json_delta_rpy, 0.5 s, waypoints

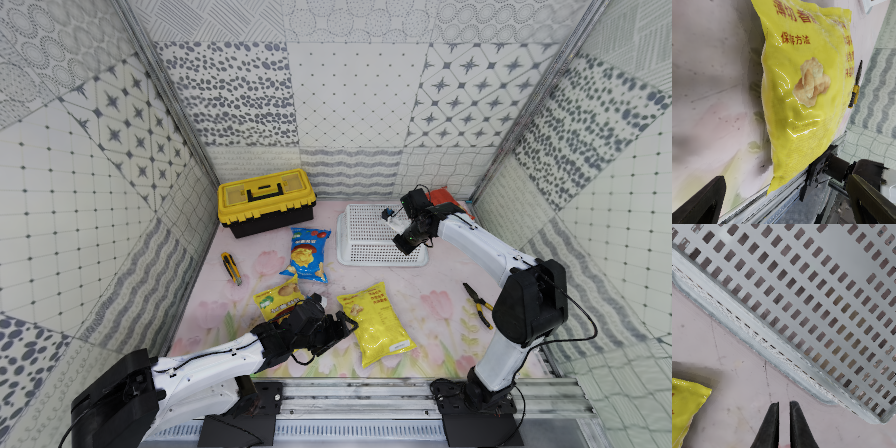R 404 -157 136, 29 13 -95, 65 -75 9, 7. L 144 38 78, 20 -73 -65, 22 -61 76, 91. Camera -41 61 799, 63 0 -78, 0 -100 0

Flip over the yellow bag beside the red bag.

{"right": {"position": {"x": -82.6, "y": -9.1, "z": -25.5}, "rotation": {"roll": 12.3, "pitch": 19.2, "yaw": 2.9}, "grip": 0.07}, "left": {"position": {"x": 19.1, "y": -17.3, "z": 0.4}, "rotation": {"roll": -2.7, "pitch": -2.7, "yaw": 3.2}, "grip": 0.98}}
